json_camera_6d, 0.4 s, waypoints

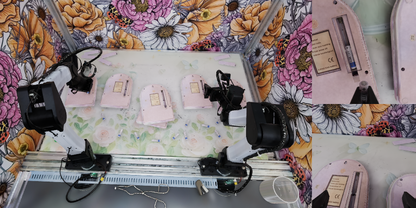R 301 -97 902, -15 -66 74, 99 -10 11, 93. L -357 -81 921, 4 21 98, 98 18 -8, 9. Camera 842, 0 -51 -86
{"right": {"position": [0.301, -0.097, 0.902], "rotation": [0.002, -0.745, -0.668, 0.989, -0.096, 0.110], "gripper": 0.093}, "left": {"position": [-0.357, -0.081, 0.921], "rotation": [0.190, -0.962, 0.196, 0.981, 0.178, -0.079], "gripper": 0.009}}

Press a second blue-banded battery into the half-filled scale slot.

{"right": {"position": [0.301, -0.097, 0.901], "rotation": [0.002, -0.744, -0.668, 0.989, -0.096, 0.110], "gripper": 0.093}, "left": {"position": [-0.370, -0.142, 0.949], "rotation": [0.029, -0.994, 0.101, 1.000, 0.028, -0.004], "gripper": 0.000}}
